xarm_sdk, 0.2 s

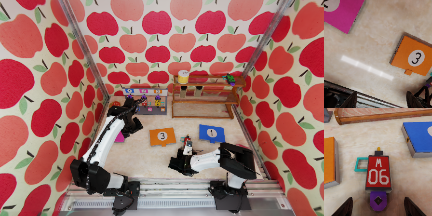R 219 -90 37, 84 -19 -51, -22 -97 0, 70. L 257 236 212, 20 -6 -98, 49 -86 15, 65. Camera -131 77 889, 64 0 -77, -1 -100 0
right.set_servo_cartesian([219.4, -89.6, 37.4, 179.9, -59.6, -12.8])
right.set_gripper_position(626)
left.set_servo_cartesian([256.8, 235.6, 212.3, 171.3, -8.1, 31.2])
left.set_gripper_position(583)

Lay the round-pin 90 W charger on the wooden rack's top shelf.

right.set_servo_cartesian([236.7, -92.7, 29.9, 180.3, -59.6, -13.4])
right.set_gripper_position(631)
left.set_servo_cartesian([256.7, 235.6, 212.1, 171.4, -8.1, 31.1])
left.set_gripper_position(588)
